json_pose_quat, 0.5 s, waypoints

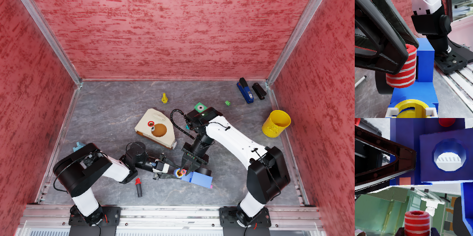R 140 -58 187, -57 48 -67, -46 -86 -22, 19. L 149 -35 123, -26 -96 -10, -93 28 -24, 36. Camera -83 -38 924, 52 1 -85, 1 -100 -1
{"right": {"position": [0.140, -0.058, 0.187], "rotation": [0.194, -0.895, 0.179, 0.359], "gripper": 0.019}, "left": {"position": [0.149, -0.035, 0.123], "rotation": [0.482, 0.374, -0.639, 0.468], "gripper": 0.036}}

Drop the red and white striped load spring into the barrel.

{"right": {"position": [0.139, -0.051, 0.177], "rotation": [0.216, -0.885, 0.180, 0.371], "gripper": 0.000}, "left": {"rotation": [0.482, 0.375, -0.639, 0.469], "gripper": 0.000}}
